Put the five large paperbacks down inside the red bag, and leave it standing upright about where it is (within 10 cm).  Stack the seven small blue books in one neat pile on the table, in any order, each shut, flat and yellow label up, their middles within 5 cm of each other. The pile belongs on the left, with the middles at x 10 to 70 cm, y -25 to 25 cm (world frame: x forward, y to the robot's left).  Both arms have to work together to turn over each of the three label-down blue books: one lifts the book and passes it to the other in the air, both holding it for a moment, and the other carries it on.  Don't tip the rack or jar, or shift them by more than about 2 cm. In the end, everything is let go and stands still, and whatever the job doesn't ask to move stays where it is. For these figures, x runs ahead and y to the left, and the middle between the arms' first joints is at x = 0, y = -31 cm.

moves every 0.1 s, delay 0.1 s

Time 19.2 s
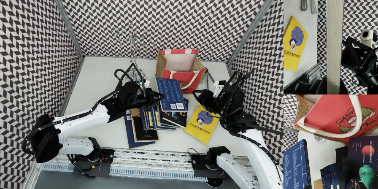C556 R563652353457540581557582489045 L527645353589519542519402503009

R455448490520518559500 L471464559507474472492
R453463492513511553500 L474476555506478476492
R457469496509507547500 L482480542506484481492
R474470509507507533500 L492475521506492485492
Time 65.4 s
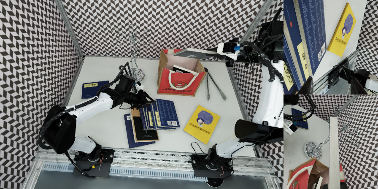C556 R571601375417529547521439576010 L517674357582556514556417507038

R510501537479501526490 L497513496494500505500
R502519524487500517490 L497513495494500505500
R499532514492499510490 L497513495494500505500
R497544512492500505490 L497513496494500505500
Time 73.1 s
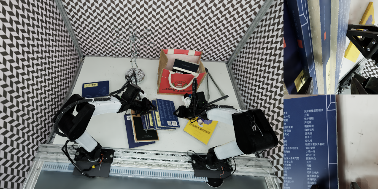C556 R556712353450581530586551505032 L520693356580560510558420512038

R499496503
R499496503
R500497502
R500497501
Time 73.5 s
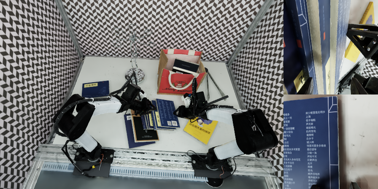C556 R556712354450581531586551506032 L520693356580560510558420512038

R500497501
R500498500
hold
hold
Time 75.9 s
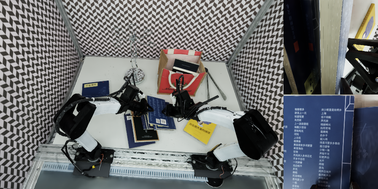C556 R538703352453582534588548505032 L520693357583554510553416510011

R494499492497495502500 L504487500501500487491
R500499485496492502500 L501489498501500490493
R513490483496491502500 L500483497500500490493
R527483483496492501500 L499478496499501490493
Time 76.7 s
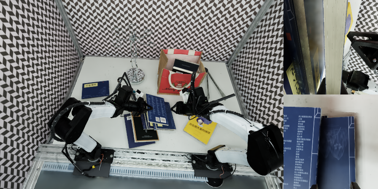C556 R554694354454579541587549504037 L517683356591539516538408512008

R501455494529537521509 L471419505513479475493
R485441489535544535500 L473416512515474470493
R477429482530542553500 L487429524513475470493
R480419483523539566500 L499438534510477471493
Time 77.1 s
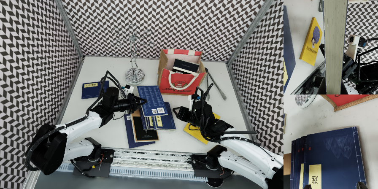C556 R545682343450549571573568505045 L508662357591515538514401505008

R483413489512532572500 L505456531507483478493
R482414488504524574500 L506470521505489484493
R484430500500517561500 L502474511506493489493
R483448507498511547500 L501478505506496492493
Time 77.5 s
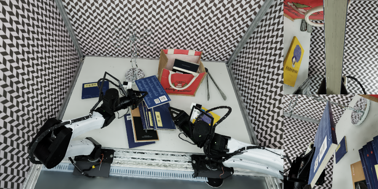C556 R532660336444509582520598503045 L510658364587504549501400506008

R488470515498508528500 L500480502506498494493
R489480516499504516500 L499482501505499495493
R495486512500503509500 L499483501504499495493
R499489508500503506500 L499483501504499495493
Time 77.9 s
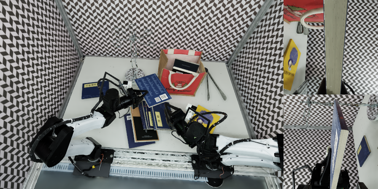C556 R528658340449504586506600498045 L510657364586503550500400505008

R499490504500502505500 L499483501505499495493
R498491504500501504500 L499484501505498496493
R498492504500501503500 L499485501504499496493
R498492504500501503500 L499488500503499497493
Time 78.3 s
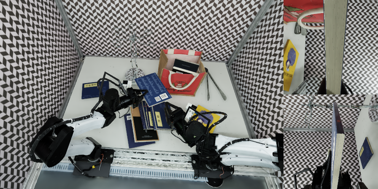C556 R528657340449503586504600498045 L510656365586500551498400503008

R498492504500501503500 L500490500502499498493
R498492504500501503500 L500492500
R499492503500501503500 L500494499
R500494502 L500496500
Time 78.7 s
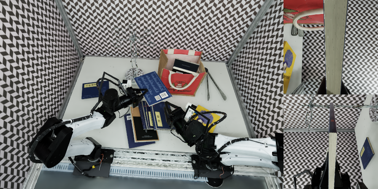C556 R527656341449503586502600498045 L509654364586498551497400502008

R500497501
hold
hold
hold
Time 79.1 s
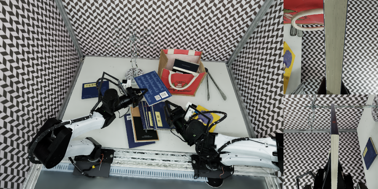C556 R527655341449502586501600498045 L509653364586497552496400501008

hold
hold
L501502500
L500502500
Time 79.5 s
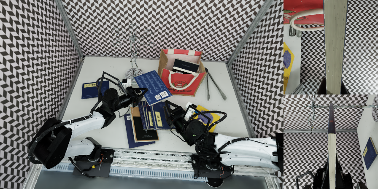C556 R527655341449502586501600498045 L509653364586497552496400501008

L500502500
hold
hold
hold
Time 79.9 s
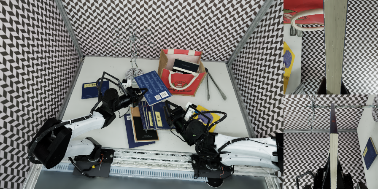C556 R527655341449502586501600498045 L509653364586498552496400502008

hold
R500499502500501501500
R500497505500503502500
R495496511500504502500
R492495515500506502500
R488496518500506502495
R486498518500506502495
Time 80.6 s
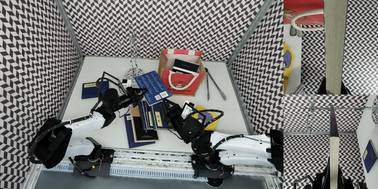C556 R524655346453503588502600497044 L509653364586498552496400502008

R489498515500504502474
R492498511500503502477
R497497506501502502470
R499498503500501501482
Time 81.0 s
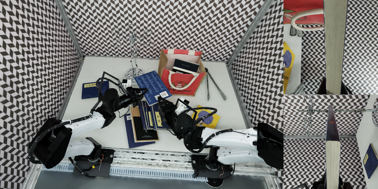C556 R520655350455503589501600497008 L509653364586498552496400502008

R500500501500501500493
R501500501500501500493
R501500501500501500493
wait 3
L500501500501501500514
L500501500501501500508
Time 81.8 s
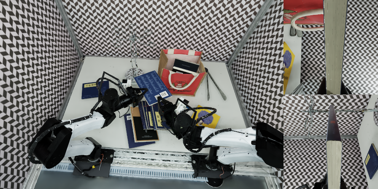C556 R520655350456503590501600497008 L509653365586498552496400502009

L497507496499501501537
L495515491496503503529
R499500498502499497493 L485520483494504504517
R497502497503497494493 L476526477492504505500
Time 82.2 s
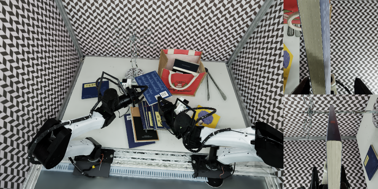C556 R520656350456504590502600497008 L508651363586495551495400500046

R495505497509495483493 L459530474490501506500
R493508498514493472493 L448531474489499506500
R489511501524491457493 L438528485489491504500
R485511502532488445493 L435528494489486503500
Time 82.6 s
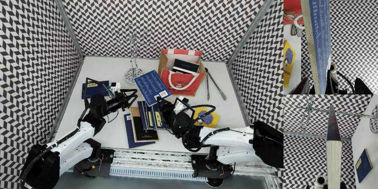C556 R519658352456505590524597507008 L490650358582493557494400496046

R481508505540487437493 L444527503489484502500
R477500506545486433493 L453523509490485501500
R477500506549486432493 L473521508490491501500
R476500506551485432493 L487517505491496500500
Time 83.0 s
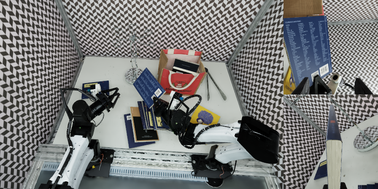C556 R517667357450507586575553539008 L471649360567492574496400493046

R476499506551484432493 L496515501493500499500
R476498506552483431493 L499513500494501499500
R476488506554482434493 L500512500494500499500
R476483506555481435493 L500511501495500499500
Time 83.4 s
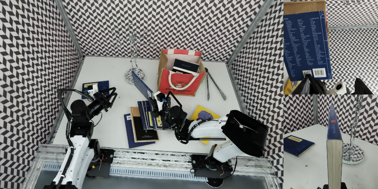C556 R515670363443508582578473557008 L470649360567493574496400494046

R477479506556482437493 L500507505496499499500
R477479505557482438493 L500503509498497500500
R479482505554484442493 L505501515499497499500
R480484505551485447493 L510498519501496499500
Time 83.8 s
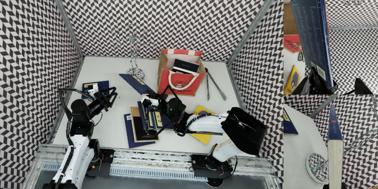C556 R511661369435503576534412533008 L471650362567494574496400495046

R484485504540488461493 L513500520500497499500
R488485503531491473493 L513502519499497500500
R492486500519494487493 L508503513498498500500
R495487498510496497493 L504505507497499500500
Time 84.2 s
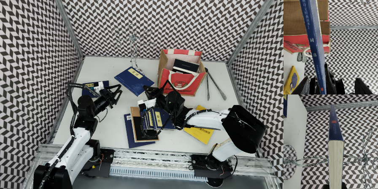C556 R508656372430502572500400503008 L477652367568496573496400498046

R496489497505497501493 L500506504
R496490497503497503493 L500504502
R496490497503497503493 L500504502
R496490497502497503493 L500505502
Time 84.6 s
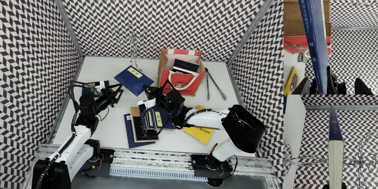C556 R508656372430502572498400501008 L477652368568496573496400498046

R496490497502497503493 L500505502
R496489497502497503493 L500505502
R496491497502497503493 L500505501
R498492497502498503493 L499504501
R499493498502499503493 L499503501
